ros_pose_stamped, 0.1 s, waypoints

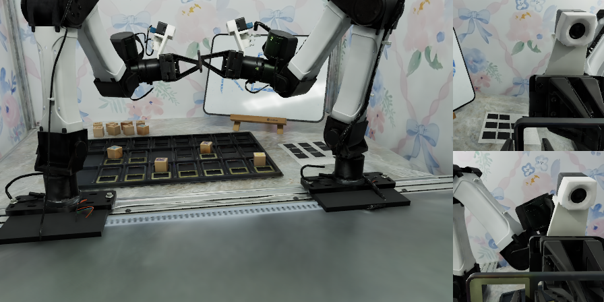R 215 -8 274, 11 98 18, 98 -8 -17, 11. L 267 8 257, -7 -99 11, -98 9 18, 22. Camera -756 90 373, 93 -15 -32, -16 -99 0
right_pose: {position: {x: 0.2152, y: -0.0084, z: 0.2738}, orientation: {x: -0.513, y: -0.382, z: -0.527, w: 0.559}}
right_gripper: {position: 0.0109}
left_pose: {position: {x: 0.2668, y: 0.0077, z: 0.2572}, orientation: {x: 0.499, y: -0.444, z: 0.456, w: 0.588}}
left_gripper: {position: 0.0222}

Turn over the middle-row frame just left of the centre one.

right_pose: {position: {x: 0.2151, y: -0.0085, z: 0.2744}, orientation: {x: -0.511, y: -0.383, z: -0.531, w: 0.557}}
right_gripper: {position: 0.0000}
left_pose: {position: {x: 0.2703, y: 0.0045, z: 0.2612}, orientation: {x: 0.496, y: -0.446, z: 0.465, w: 0.582}}
left_gripper: {position: 0.0214}
